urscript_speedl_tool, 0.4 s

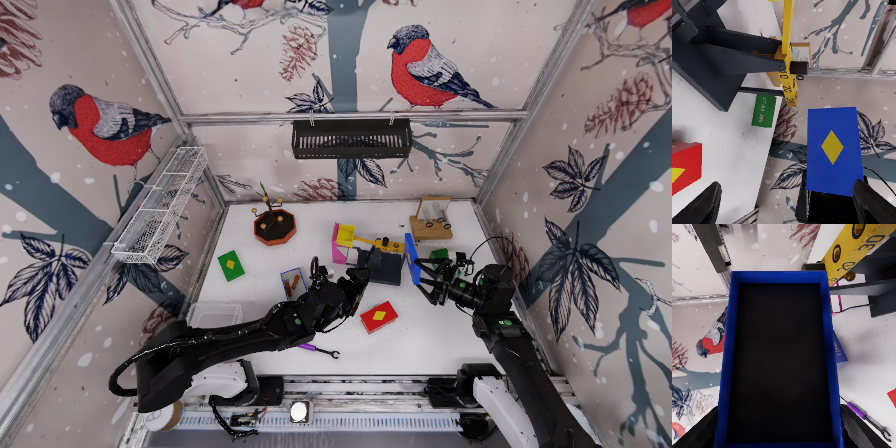R 207 651 365, -78 18 60, 11 98 -15, 76. L 62 689 354, 67 33 67, 23 -95 23, 87. Camera 899, -2 77 64, 100 2 0

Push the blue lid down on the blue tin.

speedl(in_tool([-0.066, 0.060, 0.059, -0.03, -0.26, 0.31]), a=5) # right
rq_move(62) # right
speedl(in_tool([-0.022, 0.003, 0.024, -0.09, -0.10, -0.12]), a=5) # left
rq_move(7) # left
